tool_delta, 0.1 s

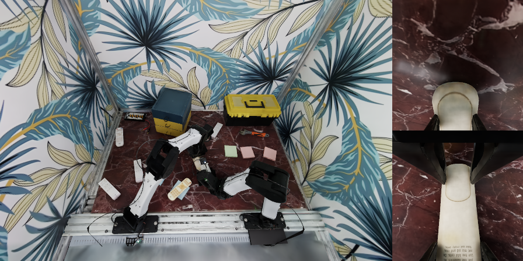R 78 886 379, -28 60 75, 93 -1 36, 44. L 47 873 460, -1 100 0, 93 1 36, 32. Camera 901, 4 80 60, 100 -5 0

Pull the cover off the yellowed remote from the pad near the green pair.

R499501500500499500456 L499499502500499500493
